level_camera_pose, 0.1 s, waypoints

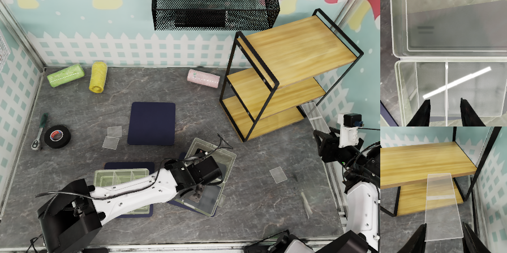R 435 663 345, -17 44 88, 98 0 18, 44. L 30 812 218, 10 97 24, 91 1 -41, 39. Camera 863, 4 88 47, 100 -4 0
R609666336483544588598500518044 L508703304510597524591501459039

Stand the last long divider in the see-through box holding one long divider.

R602664329479542589597500523000 L508693306511596524591500459040
